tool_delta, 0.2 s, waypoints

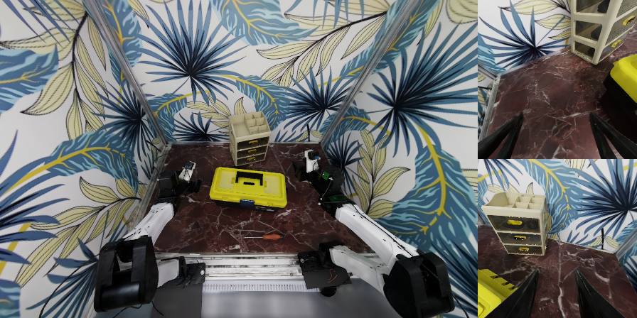R 298 564 433, -24 23 94, 96 -8 27, 53. L -223 656 409, 23 49 84, 92 17 -35, 94. Camera 797, 1 78 62, 100 -2 0

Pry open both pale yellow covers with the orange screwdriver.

R520472485511503494499 L503506502488496510500
